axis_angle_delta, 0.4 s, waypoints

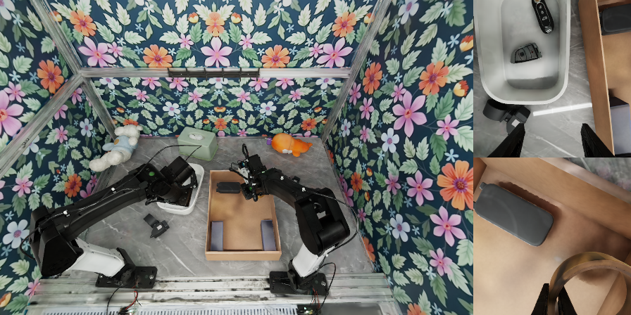R 331 -128 72, 35 21 -91, 50 -87 -1, 10. L 235 129 164, 32 -5 -94, -14 -99 0, 59. Camera -157 -83 882, 64 1 -77, 3 -100 1

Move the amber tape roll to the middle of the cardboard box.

right position: -6.6 4.0 -0.9; rotation: 0.06 0.90 0.44 2.4; gripper: 0.0
left position: 0.0 0.0 0.0; rotation: 0.27 0.17 0.95 0.1; gripper: 5.9
